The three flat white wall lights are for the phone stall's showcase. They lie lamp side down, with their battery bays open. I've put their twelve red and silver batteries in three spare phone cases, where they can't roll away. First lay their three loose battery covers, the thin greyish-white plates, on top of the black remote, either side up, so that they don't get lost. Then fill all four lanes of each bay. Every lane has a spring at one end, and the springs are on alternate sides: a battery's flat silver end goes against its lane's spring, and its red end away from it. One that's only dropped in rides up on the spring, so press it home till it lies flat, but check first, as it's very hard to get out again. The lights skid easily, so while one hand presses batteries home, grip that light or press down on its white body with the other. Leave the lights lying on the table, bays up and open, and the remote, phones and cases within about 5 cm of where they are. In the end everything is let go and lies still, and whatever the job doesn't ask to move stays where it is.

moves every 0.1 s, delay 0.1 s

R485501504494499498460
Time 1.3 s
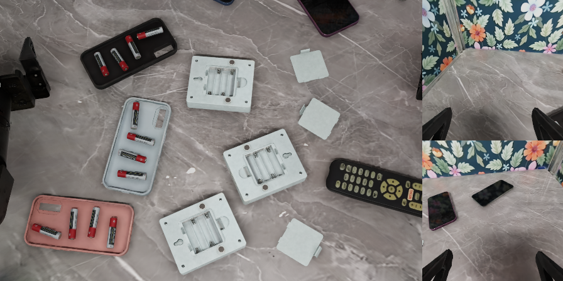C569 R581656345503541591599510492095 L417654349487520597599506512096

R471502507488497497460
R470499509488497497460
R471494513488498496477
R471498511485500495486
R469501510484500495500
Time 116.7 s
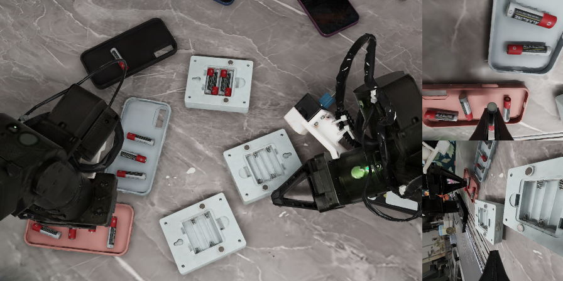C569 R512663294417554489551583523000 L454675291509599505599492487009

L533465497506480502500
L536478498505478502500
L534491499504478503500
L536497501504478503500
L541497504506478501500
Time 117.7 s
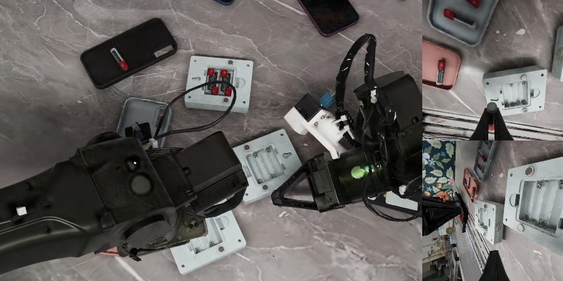C569 R512663294417554489551583523000 L481667284503599515597494522009

L522500509506491499500
L518502508506493499500
L515503508506494499500
L514504508505495499500
L514505508505495499500
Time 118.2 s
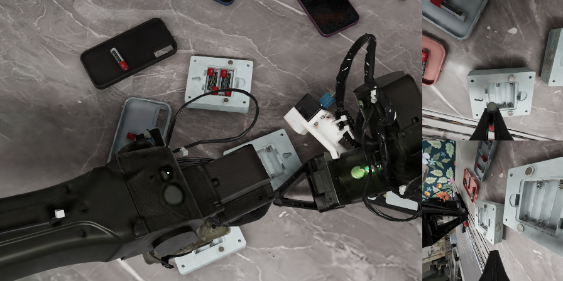C569 R512663294417554489551583523000 L486668284502598518595492531009

L513506507505496500500
L514506507505496499500
L512503507505497499500
L510501507504498499500
L508500507504499500500
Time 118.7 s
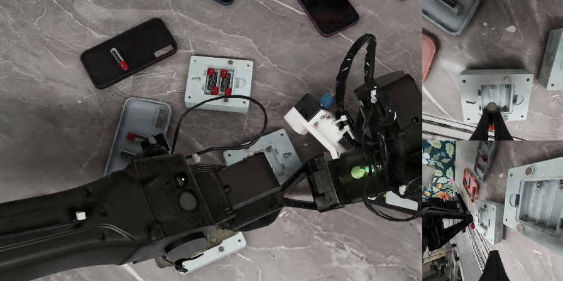C569 R512663294417554489551583523000 L488671284502598519593491536009

L507500507504500500500
L506500506504500501500
L506499506503501501500
L506499505
L504498504
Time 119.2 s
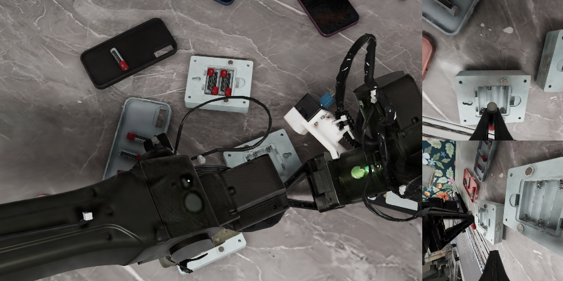C569 R512663294417554489551583523000 L489671285502598521593491536009

L501499502
hold
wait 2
L499504499499500502500
L498508497499500503500
L497510497498501504500
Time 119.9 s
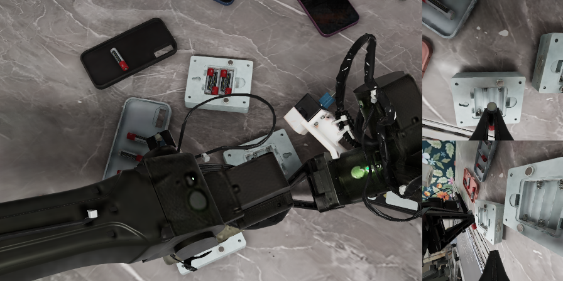C569 R512663294417554489551583523000 L490671286501598522593491536009

L496509497498501504500
L496508498498500503500
L495509497498500503500
L496508498498500503500
L496507498498500503500
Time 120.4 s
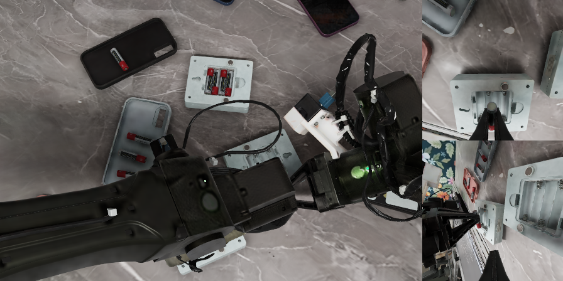C569 R512663294417554489551583523000 L489674285497598521593495536009

L496507497498500503500
L496504498
L497502498
L497502498
L497502498
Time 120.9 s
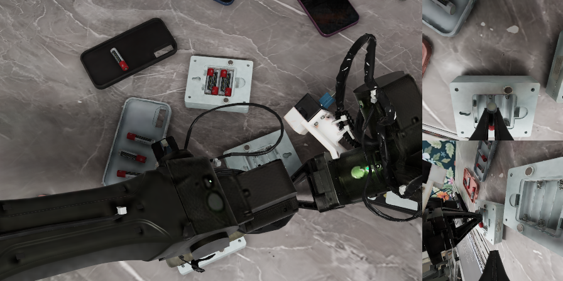C569 R512663294417554489551583523000 L489675285495598520593497536009

L497501498
L498501498
L498501498
L498501498
L498501498
L498501498
L498501499
L498501499
L499501499
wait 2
L499501499500500500506
L499501499500500500506
L499501499500500500505
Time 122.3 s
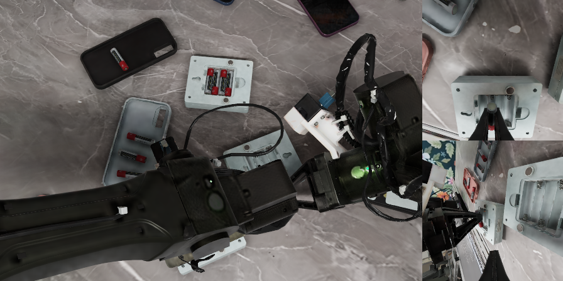C569 R512663294417554489551583523000 L488676285494598519593498536011

hold
hold
hold
hold
L501499500
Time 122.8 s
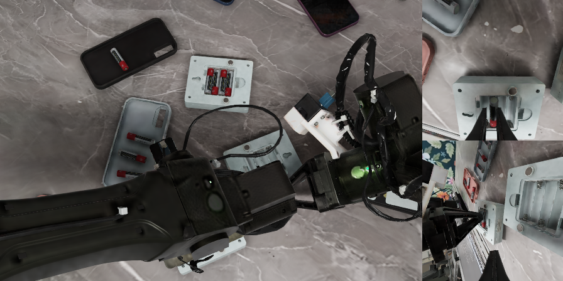C569 R512663294417554489551583523000 L488676285494598519593499536014

L499485502502502495500
L498472503504503492500
L484469502504508492507
L471472501503513494507
L459482499502516499500
L455492499501518502500
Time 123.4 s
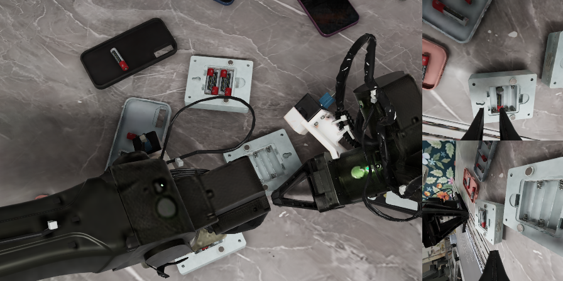C569 R512663294417554489551583523000 L483668285503597523595491528020

L456497498502519501500
L458500499502519501500
L472499500502515500500
L482505502502515500500
L487511502502514500500
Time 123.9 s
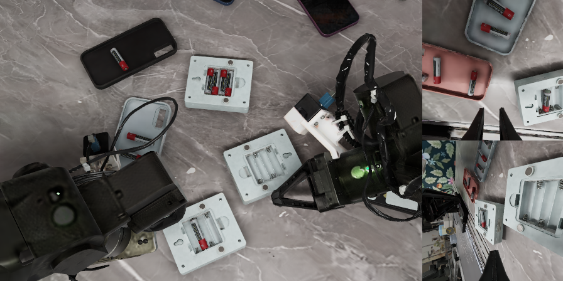C569 R512663294417554489551583523000 L465668283505597523599493510020

L486514503502513499500
L490511505503512497500
L499503507504509496500
L504503507504508496500
L506504507504506496500
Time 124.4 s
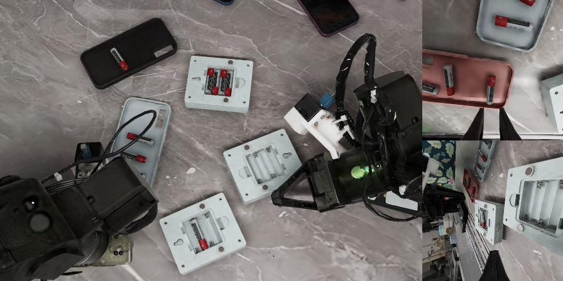C569 R512663294417554489551583523000 L459674282505598521600496497020

L504506507503505497500
L503505507503504497500
L504504508504504496500
L503505507504504496500
L504505507503503496500
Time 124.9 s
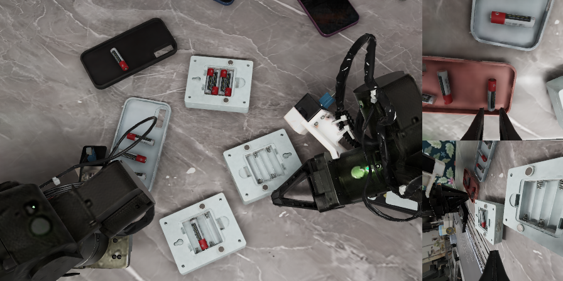C569 R512663294417554489551583523000 L458678282506598521600496491020

L505501508503502496500
L507498508504501496500
L507497508503501497500
L506497507503501497500
L505497506503500497500
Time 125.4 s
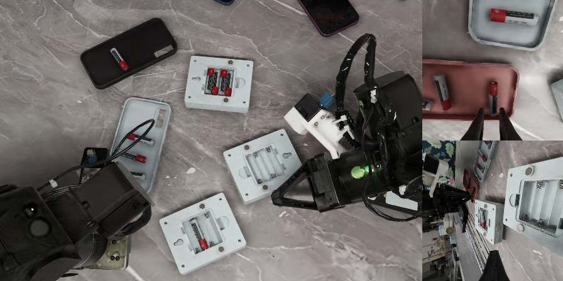C569 R512663294417554489551583523000 L458679283507597521599495489020

L505497506503500497500
L504497506502500497500
L503497504
L502498503
L502498501
